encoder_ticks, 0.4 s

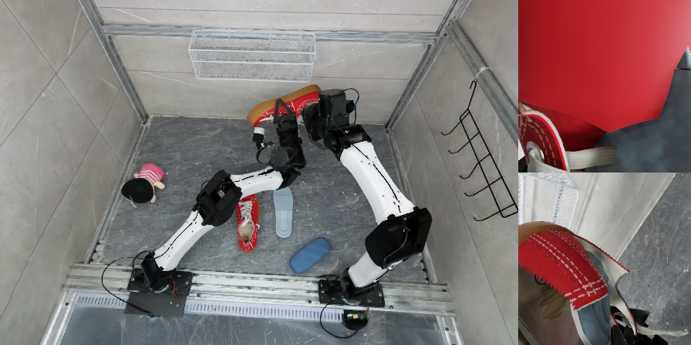R joints 21 92 93 -31 4 76, 456 -142 333, 83 25 -50, -38 -39 -84, 9. L joints -50 147 118 77 -60 -63, 490 -59 323, 88 29 37, -43 17 89, 86. Camera -174 -27 938, 56 3 -83, 6 -100 0
2285,3099,3105,1700,2089,2915,9,1474,3722,3396,2923,1366,1335,86

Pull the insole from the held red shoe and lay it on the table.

2282,3111,3143,1656,2087,2922,0,1468,3712,3380,2920,1369,1330,45
